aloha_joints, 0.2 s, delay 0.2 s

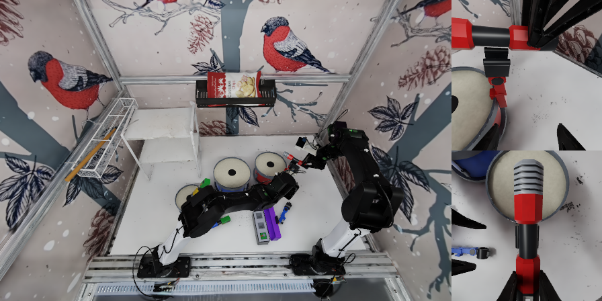R joints -10 99 97 -75 -24 -67, 363 -303 213, 24 38 -89, 85 -52 1, 22. L joints -65 126 93 6 -17 -8, 309 -236 157, 63 -64 -44, -71 -71 0, 56. Camera -124 59 879, 65 -1 -76, -1 -100 0
[-1.128, 2.196, 1.628, 0.108, -0.300, -0.147, 0.59, -0.182, 1.732, 1.684, -1.315, -0.426, -1.167, 0.23]

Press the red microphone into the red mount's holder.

[-1.128, 2.196, 1.631, 0.108, -0.302, -0.147, 0.60, -0.185, 1.724, 1.657, -1.294, -0.429, -1.163, 0.00]
